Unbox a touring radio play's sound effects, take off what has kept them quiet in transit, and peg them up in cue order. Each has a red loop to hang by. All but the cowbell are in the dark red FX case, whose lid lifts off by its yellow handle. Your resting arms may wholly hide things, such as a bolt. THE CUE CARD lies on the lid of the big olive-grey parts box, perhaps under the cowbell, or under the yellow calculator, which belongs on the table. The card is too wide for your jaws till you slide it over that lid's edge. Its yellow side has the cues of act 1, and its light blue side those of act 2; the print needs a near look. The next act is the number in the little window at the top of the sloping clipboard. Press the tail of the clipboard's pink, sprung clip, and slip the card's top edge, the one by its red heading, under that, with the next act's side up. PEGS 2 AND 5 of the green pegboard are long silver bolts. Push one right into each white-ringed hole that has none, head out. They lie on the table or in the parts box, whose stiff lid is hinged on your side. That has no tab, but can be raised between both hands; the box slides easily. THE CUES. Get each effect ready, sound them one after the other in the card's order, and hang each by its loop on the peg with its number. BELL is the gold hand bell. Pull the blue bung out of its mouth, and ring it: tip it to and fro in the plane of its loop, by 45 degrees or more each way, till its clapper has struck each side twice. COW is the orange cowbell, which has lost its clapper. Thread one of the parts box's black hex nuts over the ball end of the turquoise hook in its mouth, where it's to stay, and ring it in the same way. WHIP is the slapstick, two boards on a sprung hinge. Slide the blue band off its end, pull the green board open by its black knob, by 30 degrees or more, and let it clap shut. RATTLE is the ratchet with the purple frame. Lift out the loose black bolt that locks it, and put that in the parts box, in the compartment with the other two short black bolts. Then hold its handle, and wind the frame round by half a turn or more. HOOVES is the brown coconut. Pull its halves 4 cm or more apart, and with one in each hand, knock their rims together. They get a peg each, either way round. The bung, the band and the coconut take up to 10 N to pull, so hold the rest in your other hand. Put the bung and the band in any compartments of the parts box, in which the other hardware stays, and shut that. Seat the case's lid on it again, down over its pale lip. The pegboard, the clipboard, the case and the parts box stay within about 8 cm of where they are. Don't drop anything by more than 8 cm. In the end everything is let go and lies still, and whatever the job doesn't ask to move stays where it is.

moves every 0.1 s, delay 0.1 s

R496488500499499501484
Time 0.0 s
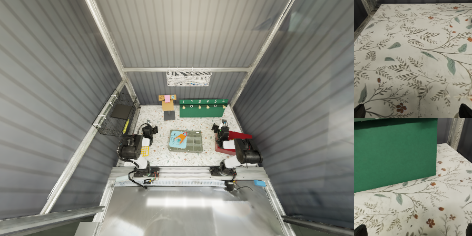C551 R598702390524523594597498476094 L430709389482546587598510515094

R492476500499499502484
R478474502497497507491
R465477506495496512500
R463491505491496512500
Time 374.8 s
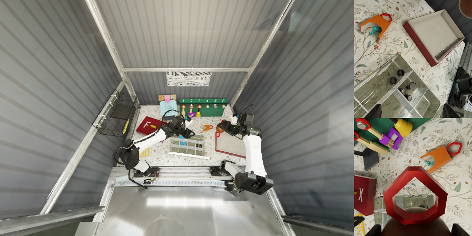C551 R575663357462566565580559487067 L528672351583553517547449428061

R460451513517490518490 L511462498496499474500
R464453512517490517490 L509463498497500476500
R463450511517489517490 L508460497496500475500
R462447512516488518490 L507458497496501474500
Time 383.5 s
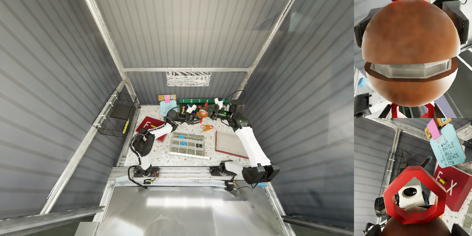C551 R539629367416519552537589527067 L538632352593480471471409470039

R502493505512500495490 L494499483492509509490
R501494504502501501490 L495501483504508502490
R501496504493503506490 L495500484515506495490
R501496504488503508490 L495501485521505492490
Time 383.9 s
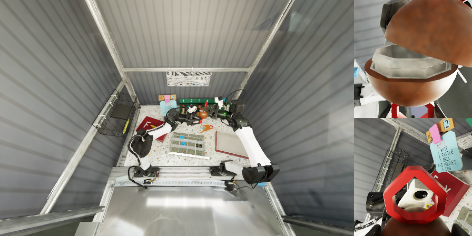C551 R539629368417518552540584535067 L538633352594483471478404484039

R507493512494507506490 L494505476520510495490
R512490519502511502490 L493510467516516499490
R516486525508513500490 L491512460513520503490
R518485527510515498490 L489514460511521504490
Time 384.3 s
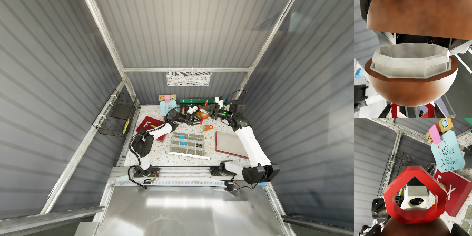C551 R539627369418517555538588530067 L538633349592484465474407475039

R518485526510515498490 L488514464509519504490
R515488522508512499490 L488512470508516503490
R514488520507511499490 L489512473507514503490
R514489519506510499490 L489512476507513503490
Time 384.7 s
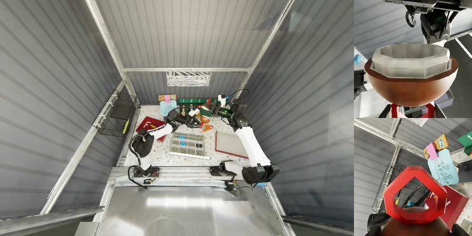C551 R542625374424514563542585532067 L537635342588487454473407474039

R513490518506510499490 L489513477506512503490
R513490518506509499490 L489512478506512503490
R513490518506509499490 L489512478506512503490
R513490518505509499490 L489511478506512503490
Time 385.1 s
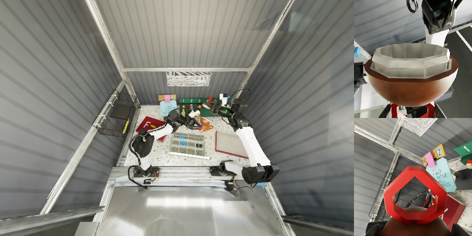C551 R544623377428512568544583533067 L536636339585490448473407474039

R512491516505508499490 L490511480506511502490
R510491514504507499490 L490510483505509502490
R509493512504505500490 L491509486505508502490
R508494511503505500490 L492510488504507502490
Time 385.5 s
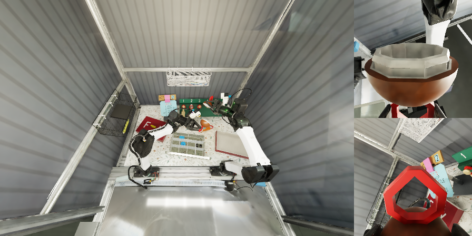C551 R545622379430511570546583533067 L535636337583491444473408473039

R507495510503504500490 L492510488504506502490
R506496510502504500490 L492509489504506502490
R505496509502504500490 L493507490504505501490
R504496506502503500490 L494502492503504500490
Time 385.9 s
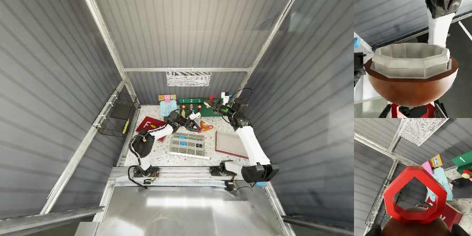C551 R547622381432510572547582533067 L534639336581494441473407473039

R502497502 L496499494502502500490
R501497500 L497496496
L498495497
L499495498
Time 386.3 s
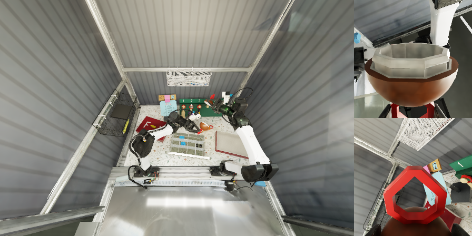C551 R547621382433509574547581533067 L534640334579495439473408472039

L499496499
hold
hold
hold
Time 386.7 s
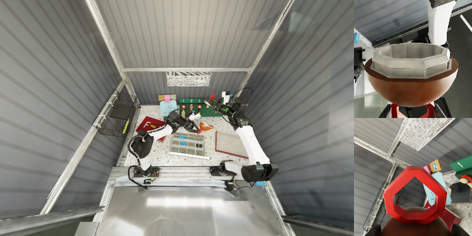C551 R547621382433509574547581534067 L533639334579495439473408472039

hold
hold
hold
R494504494495494501490 L501496508498493497490
R489508489491488502490 L501492516496486495490
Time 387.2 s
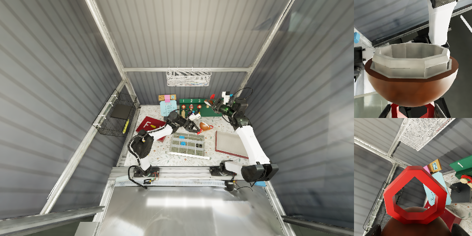C551 R547621382433509573547581534067 L533639334580495440473408472039

R485513484487482502490 L502488522495481493490
R482520483484480503490 L502484526495478491490
R480526482481478503490 L502482531495476490490
R480527480480477503490 L501484533494474490490
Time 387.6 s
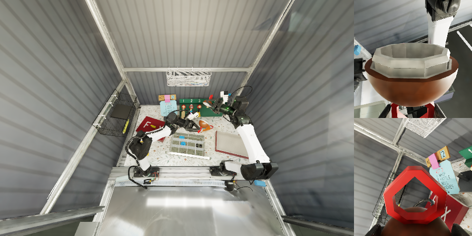C551 R544621377423511563541585534067 L534637337587489452473407473039

R485521483485483502490 L501487527497481492490
R490516485490488501490 L501489520499487494490
R493512487493493500490 L501490516501493496490
R494511489495495500490 L501491513501495497490
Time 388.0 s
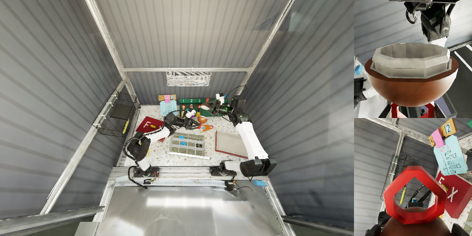C551 R541624373415516551535589530067 L535635343593482468473407473039

R491514483496496500490 L504489518501497497490
R490516477496497500490 L507485524502497497490
R487520471496497500490 L510483530502498498490
R487520473496498500490 L512488533
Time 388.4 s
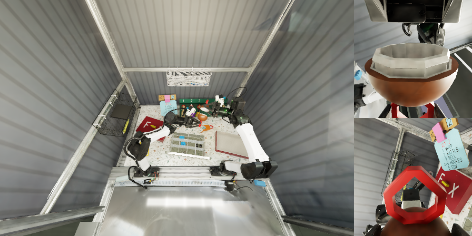C551 R539626367414516549534589530067 L536630347593480470471409470039

R490518483496499500490 L510497526
R494516493496499500490 L507503518497500501490
R492516495494496500490 L505504515496497501490
R493515497494495500490 L503505512496497500490
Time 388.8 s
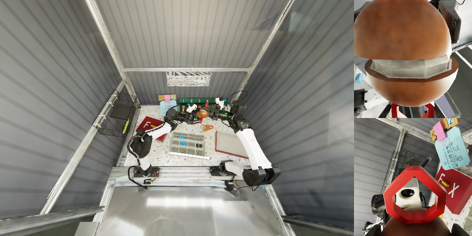C551 R539626366416515552535589530067 L537629349593481468471410469039

R496512503494494500490 L500508505496497500490
R498509508494494500490 L498510500496497500490
R500506510494495500490 L496511496497497500490
R501504507496496499490 L495501494
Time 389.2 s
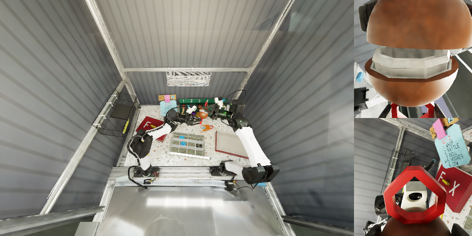C551 R538627368415516550534590529067 L537634350594483470475407474039

R501503504497497499490 L494493492503498496490
R500505503497497499490 L495492492504499496490
R501506504496497500490 L495495492503499496490
R501507505495497500490 L496496492503499496490
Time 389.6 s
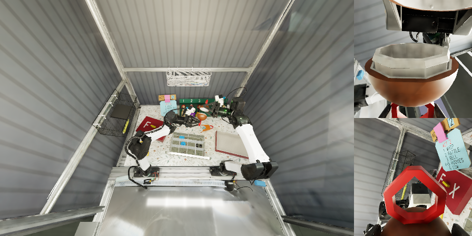C551 R539625370415516550534589530067 L535635348594483471475407474039

R502506506495497500490 L496496491504499496490
R501506505496497500490 L496495492504499496490
R500508502496497499490 L497492494505499496490
R499509499496497499490 L498491497504499496490
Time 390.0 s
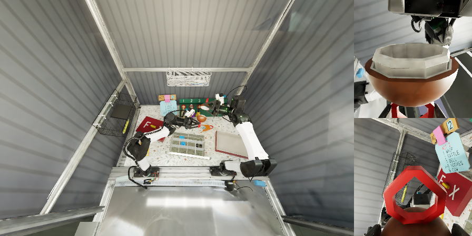C551 R540624373415516550534589530067 L534636345594483472475406475039

R498509498496497499490 L499492498504499496490
R498509498496497500490 L499493499504500496490
R498510499496497500490 L499493499504500497490
R498510499496497500490 L499494499503500497490
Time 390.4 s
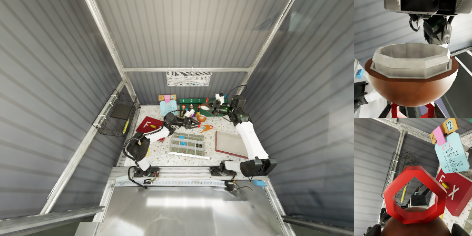C551 R540624372414516549534589530067 L534635345594482472474407473039

R499509499496498500490 L500496500
R499507499497498500490 L500497500
R500505499
R500503500
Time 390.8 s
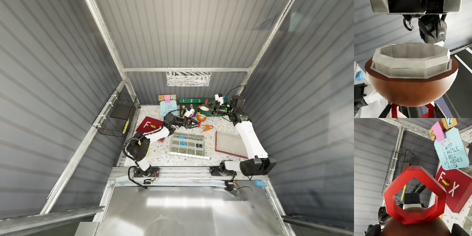C551 R540625372414517547533590528067 L534634345594481471472409471039

R500503500
R500502500
hold
hold
hold
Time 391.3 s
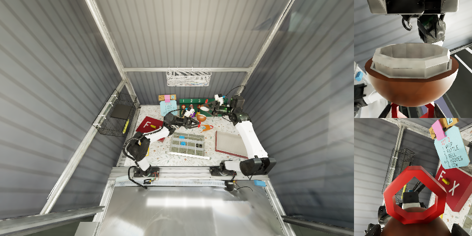C551 R540626372413517546533590528067 L534634345594480471472409471039

hold
hold
hold
hold
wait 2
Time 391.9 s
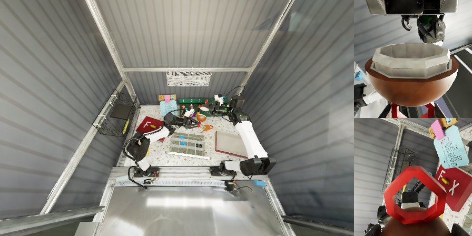C551 R540626372413518546533590528067 L534634345594480471472409471039

hold
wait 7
R505509508502504494490 L500501500494500505490
R510519515503507489490 L501502500489499509490
R515529523505510483490 L501502500483499513490
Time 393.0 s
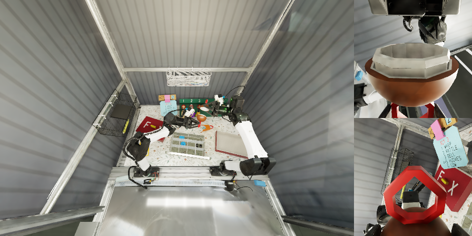C551 R540627372414519547535589529067 L534635345594482472474407474039

R518536529506513479490 L498498497481499515490
R520538531507514476490 L496494495481499516490
R521538531508514475490 L495493494481500516490
R522539531507514475490 L496496493479500517490
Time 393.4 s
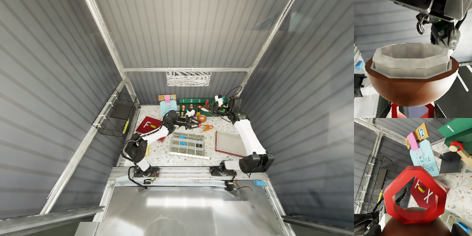C551 R546638381426532559556578529067 L536635347597492476490401494039

R522541532507514475490 L496501493478500518490
R522542532507515475490 L496503492477500519490
R521539532508514474490 L495503491477501518490
R520534533510514474490 L494501490477501518490
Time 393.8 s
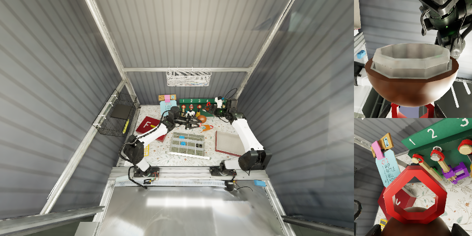C551 R552651389441544568574564523067 L537636348598503479505401513039

R521531535511514474490 L494502490477501518490
R522530536512514475490 L494503490476501518490
R522528537512514475490 L495508491475501519490
R522526537513514475490 L497514492473502520490
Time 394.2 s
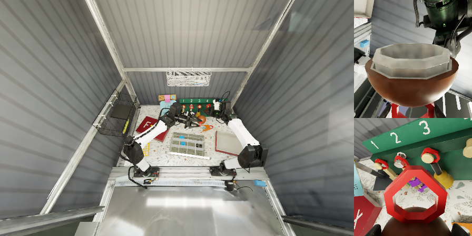C551 R560667398463553577590540516067 L536633347597514479521408534039

R522524537514514475490 L497517493472502521490
R522522536514514475490 L497517492472502521490
R521519535514514476490 L495515490473501520490
R516508528512511482490 L494512489478502515490
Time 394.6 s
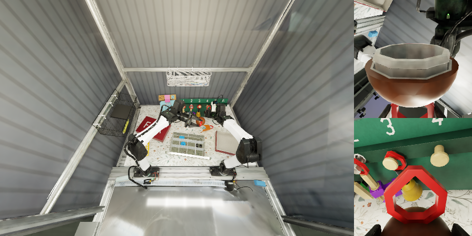C551 R566678406482554582598519510067 L537635348594525476534421551039

R514503526512510485490 L494511488478502515490
R512500524511509488490 L495510489478502515490
R508499520510507491490 L496508490481502512490
R505502518507506493490 L494508489482502511490
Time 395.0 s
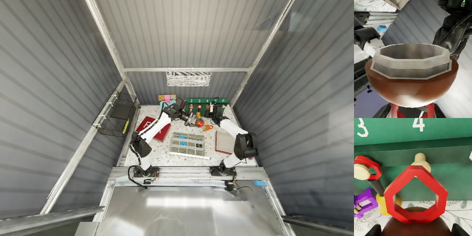C551 R571684413497550587600502503067 L538637348590534472544436563039

R503501517507504495490 L494508488483502510490
R501500517506504496490 L495505490484502508490
R500497514506503497490 L496504490487502506490
R499496513505503498490 L495504490489502504490
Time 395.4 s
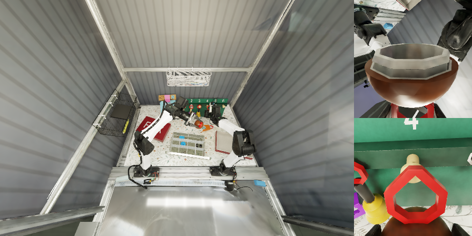C551 R572687416500549587600498501067 L537638348587537469548445569039

R498494513506502499490 L496503491491502503490
R498495514505502499490 L497501492493502501490
R497494515505502500490 L497500492493502501490
R498493516505502500490 L498500493494502500490
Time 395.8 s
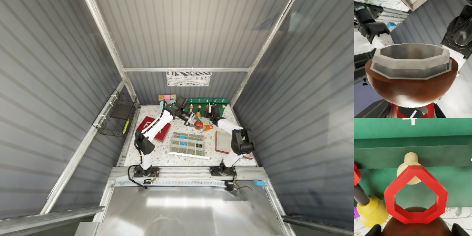C551 R573690417501549587600497500067 L537639347587538468549449570039

R498489515506502500490 L498500493494502500490
R498484514507502500490 L499499494496502499490
R498481513507502500490 L499499494496502499490
R498480512507502500490 L499500496497502499490
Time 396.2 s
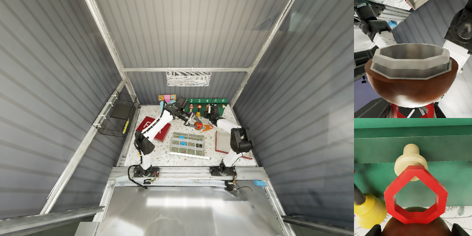C551 R573693418501550586600496501067 L536639346586538467549451572039

R498481511507502500490 L499501497
R498482511507502501490 L499502498
R498485509506502501490
R498490506504501501490
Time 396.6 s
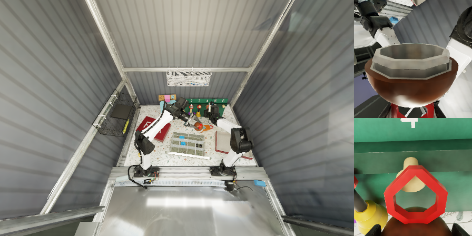C551 R573689420502547588600496500067 L536639345586537464550453573039

R498496503
hold
hold
hold
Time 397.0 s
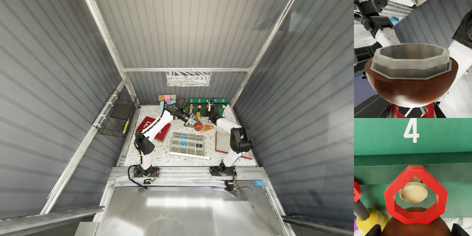C551 R572688421503544590600496499067 L536639345586537464550453573039

hold
hold
hold
R499503500503499500490
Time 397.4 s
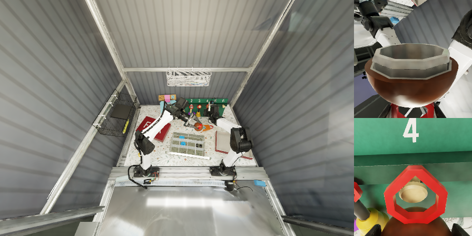C551 R572688421503544590600496499067 L536639345586537464550453573039

R498506501506498499490
R498508501505498499490
R498511501503498499490
R499509501
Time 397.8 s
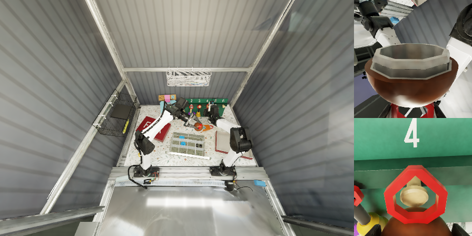C551 R572688423502540592600497499067 L536639345586537464550453573039

R499508501
R499507501
R499507501
R500508501
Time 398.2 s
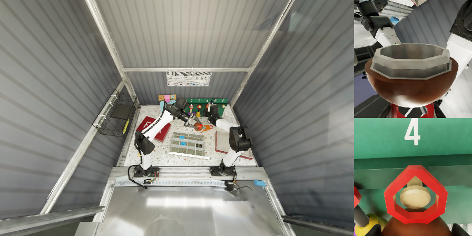C551 R572689424502540592600497499067 L536639345586537464550453573039

R500510500
R500511499
R500512498
R500511497
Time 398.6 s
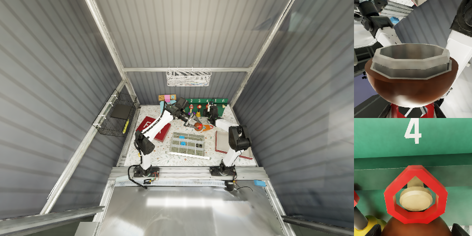C551 R572690425502539592600497499067 L536639345586537464550453573039

R500511497499499498490
R500511497
R501510498
R501510500
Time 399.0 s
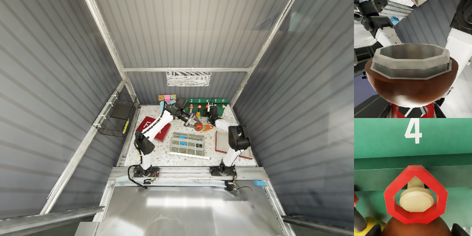C551 R572690425502538592600497499067 L536639345586537464550453573039

R501509502
R501510505500500498490
R501510508502500498490
R501510507
R500509508504499498490
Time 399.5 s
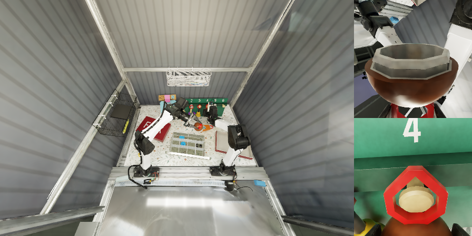C551 R572692427503537593600497498067 L536639345586536464550453572039

R500505508507499498490
R500503508508499498490
R500504506512499498490
R500505504516499498490
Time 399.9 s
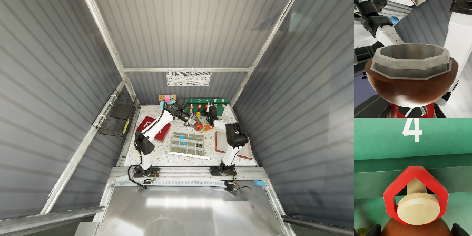C551 R572693430504532595600497497067 L536639345586536464550453572039

R501505500513499498490
R501503498508499498490
R501497498505500498490
R501498497503500498490
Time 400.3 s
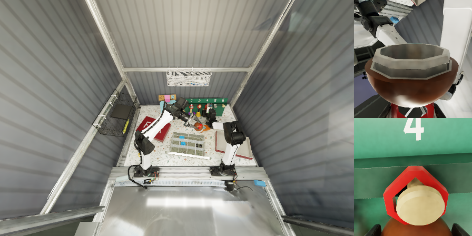C551 R572694432503521598600497497067 L536639345586536464550453572039

R501503495
R501505495
R501507495
R501504497
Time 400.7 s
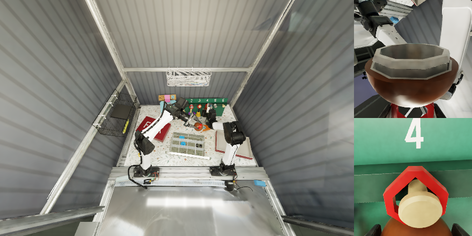C551 R572693432504519598600496497067 L536639345586536464550453572039

R500502498
R500503498
R500503498
R500503498
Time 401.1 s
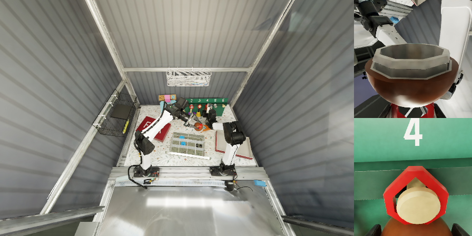C551 R572693432504518598600495497067 L536639345586536464550453572039

R499503499
R499503499
R499502499
R500502499
R500502499
R500502499
R500503499498499500514
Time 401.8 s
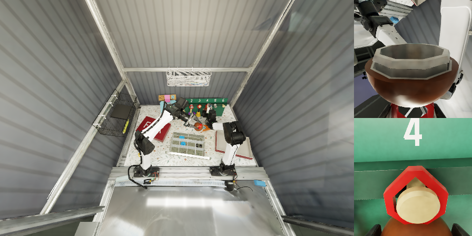C551 R572693432504518598600495496067 L536639345586536464550453572039

R500502499498499500513
R500502499498499500512
R500496501
R501492502503500501500
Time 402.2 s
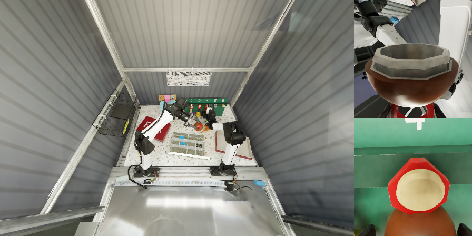C551 R572696430503522597600495498078 L536639345586536464550453572039

R501491502503501501500
R501491502503501501500
R501491502503501501500
R501488488503501501500
R500485474503500501500
R499484461503500501500
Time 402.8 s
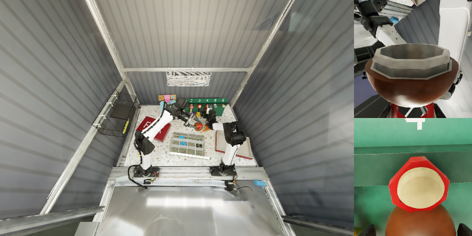C551 R572695428503522597600495498078 L536639345586536464550453572039

R497484458503500501500
R497491472
R496493473503498500500
R495494470505496499500
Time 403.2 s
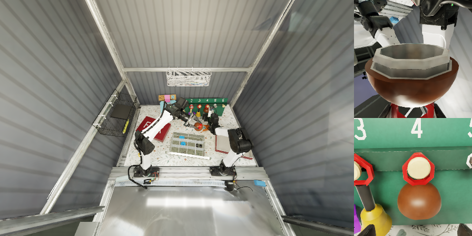C551 R571689416501519598600495500078 L536639345586536464550453572039

R494495465505494498500
R489487464508491498500
R487483465510488497500
R485483462510486497500
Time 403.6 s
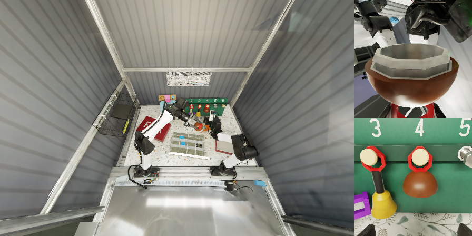C551 R571687405497515599600494504078 L536639345586536464550453572039

R487489474507489497500
R485488474507488497500
R484490470508487496500
R483491461508485496500
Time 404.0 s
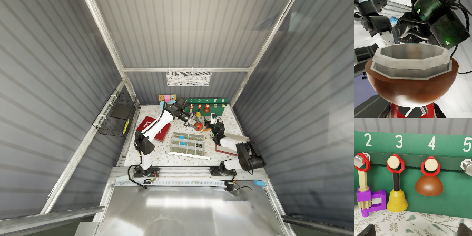C551 R567682394485506599598491516078 L536639345586536464550453572039

R482487459510484496512
R481484460510483496512
R481488463509483495507
R481490464508482495500
